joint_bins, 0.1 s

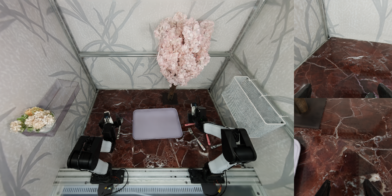R joints 4 93 40 12 5 -3, 411 -298 63, 75 -6 -66, 2 -99 11, 45. L joints -3 88 12 65 -21 -5, 358 335 118, 94 29 -17, 29 -96 1, 94. Camera -101 56 890, 64 0 -77, 0 -100 -1

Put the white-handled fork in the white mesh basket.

129 132 142 104 128 125 123 128 128 128 128 128 128 255
